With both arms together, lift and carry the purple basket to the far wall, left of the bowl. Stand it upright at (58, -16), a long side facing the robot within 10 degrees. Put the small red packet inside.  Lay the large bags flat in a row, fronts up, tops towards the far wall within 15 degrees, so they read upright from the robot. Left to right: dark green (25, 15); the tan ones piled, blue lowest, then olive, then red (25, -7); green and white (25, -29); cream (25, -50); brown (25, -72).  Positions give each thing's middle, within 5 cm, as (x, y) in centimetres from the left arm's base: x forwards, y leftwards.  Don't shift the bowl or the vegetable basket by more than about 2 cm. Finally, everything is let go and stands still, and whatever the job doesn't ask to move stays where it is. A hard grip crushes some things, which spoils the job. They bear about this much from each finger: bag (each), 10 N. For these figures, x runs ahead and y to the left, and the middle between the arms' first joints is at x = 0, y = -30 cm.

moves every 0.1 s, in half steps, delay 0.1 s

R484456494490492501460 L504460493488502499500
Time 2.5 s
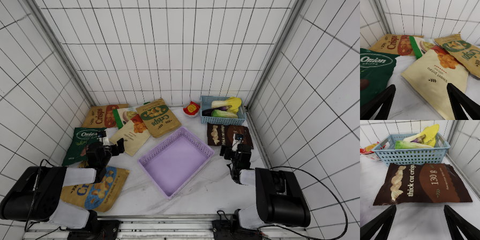C549 R569683363509547588599504488093 L402677366491539592599495512093

R466412490481486499460 L507420486474506500500
R454366489478480500460 L511380483467508500500
R442358486472474498467 L513376477458508498500
R440396467456472497476 L513424458440510501500
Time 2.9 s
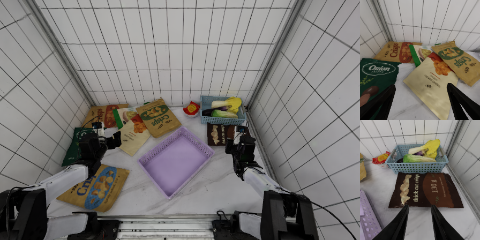C549 R565659365504547588600504494029 L403653368493540592599495510093

R439428455445472497493 L513460444425510501500
R439428447443472496500 L516460436425512501500
R439416447447472496500 L516444436430512501500
R441412449450472493500 L518440437431512502500
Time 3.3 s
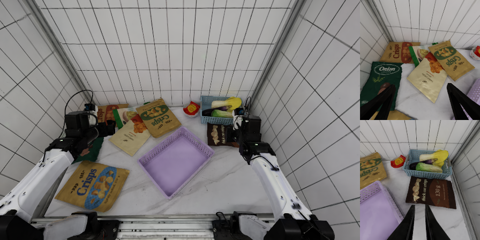C549 R557638363494561579600502506022 L404635365496560580600497508093

R442416450448472492500 L519440436430512504500
R444418446448472492500 L518438433430512504500
R445414445449472490500 L516434429432510505500
R462456446458480491500 L509474432445508504500
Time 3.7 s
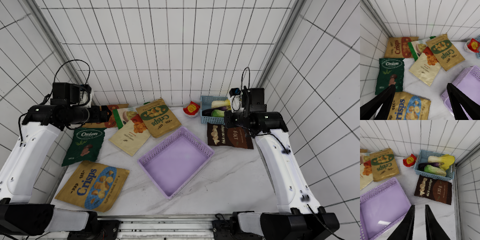C549 R549619363488572569599500517022 L406618364498575567600499505093

R478500447466486494500 L506514432456506502500
R494536451472492496500 L501544436463504502500
R497530469481494497500 L503530459476504501500
R496516485489496498500 L503518478486504500500
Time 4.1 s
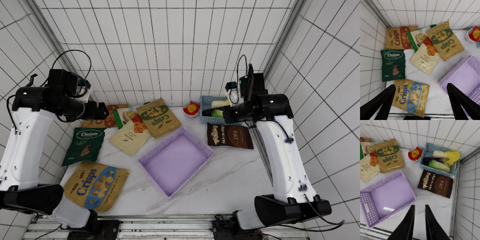C549 R546615358487580559597500522022 L407615358498585553600500503093

R495510489493496500500 L502512487490504501500
R496508495 L503508492494502501500
R496504499
R496502502
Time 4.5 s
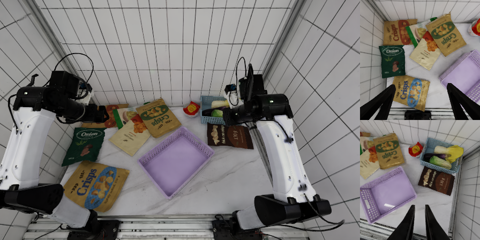C549 R546616356486582555597500523022 L407617355498587549600501502093

R496500502
hold
hold
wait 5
R518494527511508502500 L498494499512508501460
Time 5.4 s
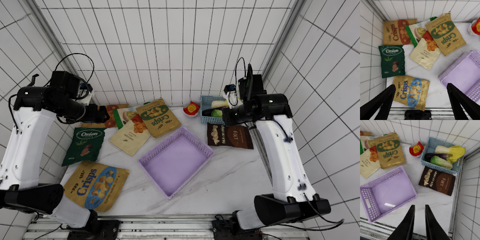C549 R545616356486582555597501524022 L407617355499587548600501501093

R538490551521514504500 L496490495522516500460
R546490564527518506500 L494486491526520500460
R557484574530522505500 L487470484530520498467
R556472578533524505500 L478466478530520498477
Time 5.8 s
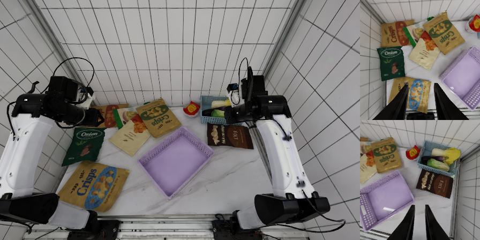C549 R551619362488579560598501518022 L407617353502584554600501494028

R551466575531524504500 L479476477524520497494
R550478574517526504500 L473484461514520500500
R552492570503526502500 L470488447507518500500
R556492568497530501500 L464492431500518500500
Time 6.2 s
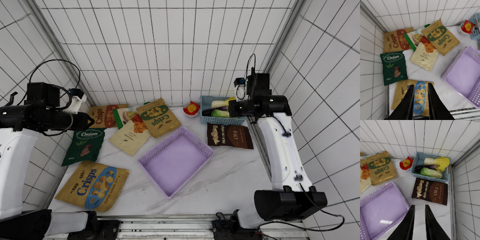C549 R556617374492573568599502510022 L401615347507579561599502487021

R552512549493528500500 L465502419493516500500
R546532528486524500500 L468512411488518499500
R541550515481522499500 L472520412486518500500
R536564512481518499500 L481542423484516499500
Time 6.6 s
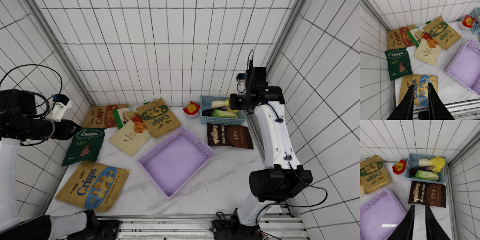C549 R561620381497576565600502502022 L394614338507580559599503484021

R530574505484514499500 L491558434484516499500
R527584503484510499500 L496570445484514499500
R524562507491510499500 L497550462489510498500
R524554514497510498500 L495554471491508499500
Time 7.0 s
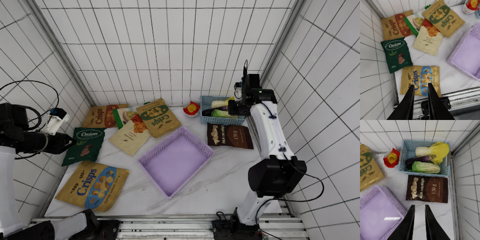C549 R563635381499584554600502498022 L390624327509586550598502479021

R522562517497508498500 L496564473490506501500
R523580515491508499500 L494580472489504502500
R524562514494508498500 L493560481493502503500
R525564517494508498500 L484558485494500506500
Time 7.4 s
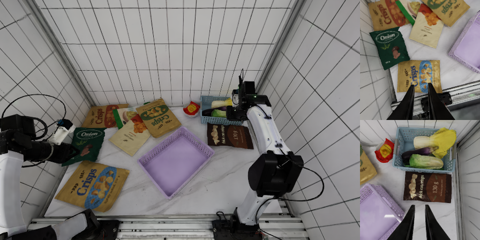C549 R564646381499587549600503498022 L390635323512589543597499476021

R523568515492508497500 L479564484494500506500
R523582515489508498500 L478580478491500506500
R520570513491506499500 L483562482493500507500
R523572513491508499500 L482560483493500507500
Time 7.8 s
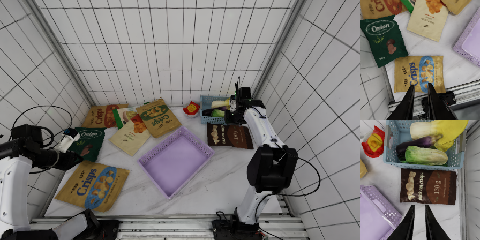C549 R564658383499590543600503497022 L388647320511592538597498476021

R523572513492506497500 L481564482493500510500
R523582513489506498500 L479580477490498508500
R521572509489506498500 L483564479491498506500
R521574509489506498500 L479562481493498507500
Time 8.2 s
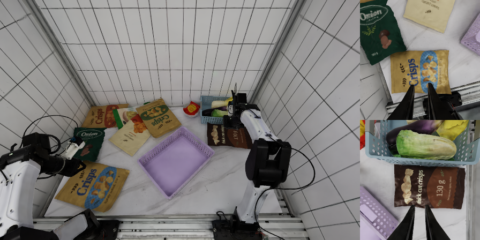C549 R565668384499592538600503496022 L387657318510594533597499475021

R523576508489506498500 L479566481492500509500
R523582508488506497500 L479580477488500507500
R523574505489506498500 L482564481491500506500
R519548501492506497500 L482556483491498506500
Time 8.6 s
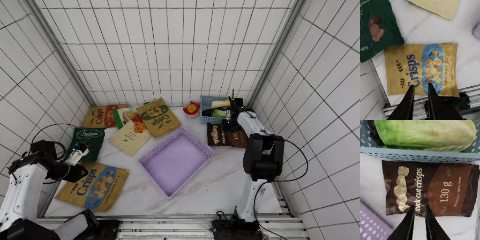C549 R566680385499595533600503495022 L385667315508596528597499475021

R517520499498506496500 L483550486492498504500
R518504502501504496500 L487550484492498504500
R517502499 L488544482491498503500
R518504498 L491536484493498503500
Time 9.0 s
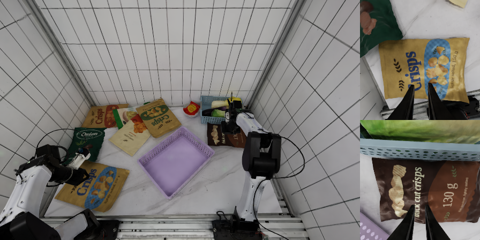C549 R566683385499595531600503495022 L384675314506597525597501475021

R517504497498504496500 L490532486493498503500
R514504497 L493530486494498501500
R511504498 L494528484493498500500
R504504498 L494526484493498500500
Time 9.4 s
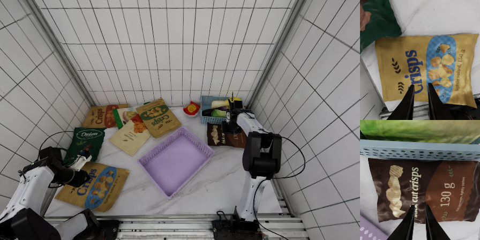C549 R568683385500595531600502494022 L383679313504597524597502474021

R501502498 L497526483493498500500
L497524483493498500500
L498518484494498498500
L498514484494498498500
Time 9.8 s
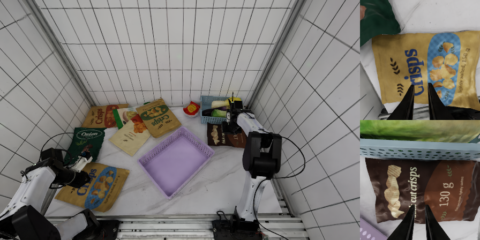C549 R568684385501595531600501493022 L382681313504597522597502474021

L500510486494498498500
L501510484494498498500
L501510484494496498500
L501510484494498498500
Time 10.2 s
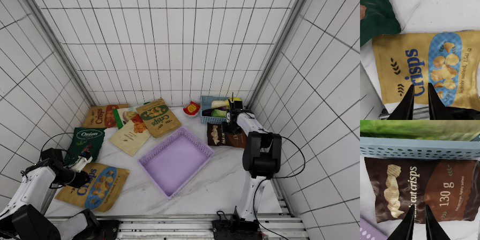C549 R568684385501595530600501493022 L382681313503597522597503474021

L502510487495498497500
L502506489
L502504494
L502502497
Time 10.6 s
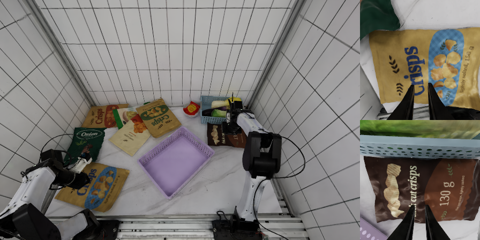C549 R568684385501595530600501493022 L381682312503598521597502475021

hold
hold
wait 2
R506524499503502499500 L506522492
R512542496504504498500 L509542487
